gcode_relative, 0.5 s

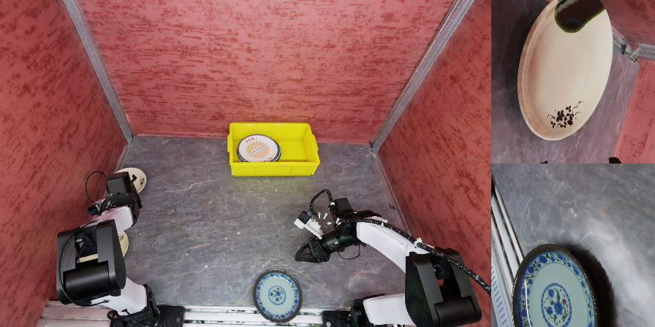R 171 -138 91, -17 76 -63, 61 -42 -67, 27. L 378 454 95, 68 39 -62, 53 31 79, 31. Camera -114 56 883, 63 -2 -78, 2 -100 4

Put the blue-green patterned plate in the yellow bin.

T1 G91 G1 X0.4 Y-0.2 Z0.3 A0.1 B-0.1 C0.0 S28.3
T2 G91 G1 X0.0 Y0.0 Z0.0 A0.0 B0.0 C0.0 S30.3
